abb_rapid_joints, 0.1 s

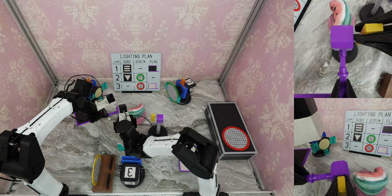R joints 59 109 59 36 41 12, 356 69 174, 94 28 -19, 28 -96 -3, 12. L joints -13 94 77 -49 24 49, 355 150 160, 26 -48 -84, -92 -40 -6, 10. Camera -127 -39 879, 63 -1 -77, -1 -100 1
T_ROB_R: MoveAbsJ [58.6,109.1,59.0,35.9,41.1,12.2], vmax, fine, tool0;
T_ROB_R: g_MoveTo 11.9;
T_ROB_L: MoveAbsJ [-12.7,94.3,76.8,-48.7,24.4,49.5], vmax, fine, tool0;
T_ROB_L: g_MoveTo 9.7;

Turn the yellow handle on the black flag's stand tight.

T_ROB_R: MoveAbsJ [58.5,109.2,58.8,34.3,41.1,12.2], vmax, fine, tool0;
T_ROB_R: g_MoveTo 10.3;
T_ROB_L: MoveAbsJ [-13.8,95.0,77.2,-47.6,24.2,47.7], vmax, fine, tool0;
T_ROB_L: g_MoveTo 0.0;
